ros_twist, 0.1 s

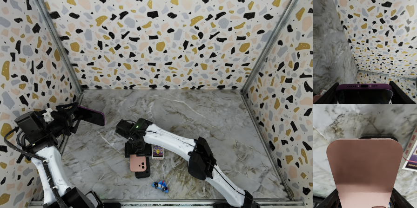R 225 140 85, 0 10 -99, 12 -99 -10, 74. L 317 389 306, 90 -37 -24, 23 -8 97, 71. Camera -138 62 889, 65 -1 -76, 0 -100 1

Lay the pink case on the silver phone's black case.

right_twist: {linear: {x: 0.005, y: 0.008, z: -0.046}, angular: {x: 0.06, y: -0.02, z: -0.03}}
right_gripper: {position: 0.055}
left_twist: {linear: {x: 0.000, y: 0.000, z: 0.000}, angular: {x: 0.00, y: 0.00, z: 0.00}}
left_gripper: {position: 0.055}
